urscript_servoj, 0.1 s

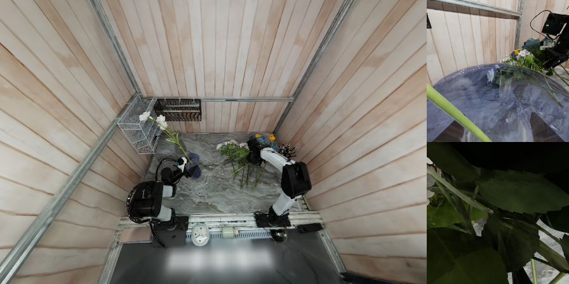R joints 14 101 73 -49 13 45, 364 -255 85, 24 -17 -96, -55 -84 1, 25. L joints 2 87 14 73 50 0, 319 184 168, 66 -75 -1, -75 -66 2, 70. Camera -110 63 897, 64 -2 -77, -3 -100 1
servoj([0.2456, 1.7691, 1.2736, -0.8612, 0.2338, 0.7893]) # right
rq_move(187) # right
servoj([0.0271, 1.5123, 0.2375, 1.2712, 0.8642, -0.0068]) # left
rq_move(65) # left

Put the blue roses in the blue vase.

servoj([0.2552, 1.7098, 1.4089, -1.0594, 0.2316, 0.7945]) # right
rq_move(255) # right
rq_move(177) # left
